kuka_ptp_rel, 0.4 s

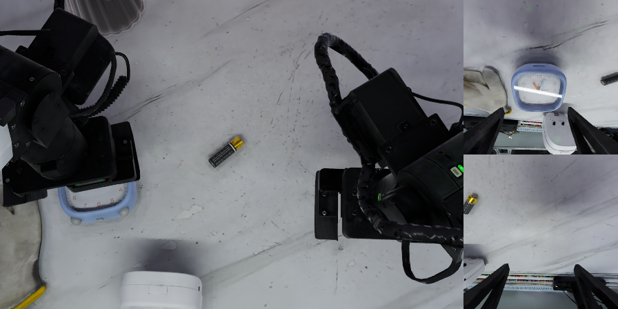R joints 34 88 68 -68 0 34, 220 -151 110, 1 1 -100, 0 -100 -1, 94. L joints -24 99 73 -70 6 -37, 247 174 78, -15 -4 -99, 23 -97 1, 94. Camera 154 0 753, 19 1 -98, 4 -100 0

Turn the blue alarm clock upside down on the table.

R: GRIP(94.8)
L: PTP_REL {A1 0.27, A2 0.40, A3 0.29, A4 -0.40, A5 0.54, A6 0.66}
L: GRIP(94.8)
